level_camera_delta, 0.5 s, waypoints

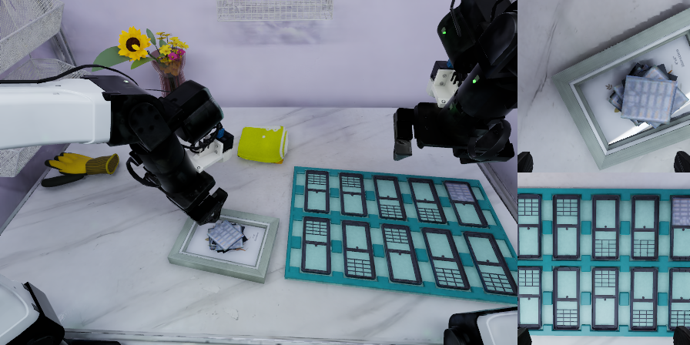R 262 333 391, 4 92 40, 99 1 -13, 94. L -126 437 396, 11 96 27, 76 9 -64, 95. Camera 558, -2 68 73, 100 2 0

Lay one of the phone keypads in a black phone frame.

R502497497499502499500 L524507479479514505500
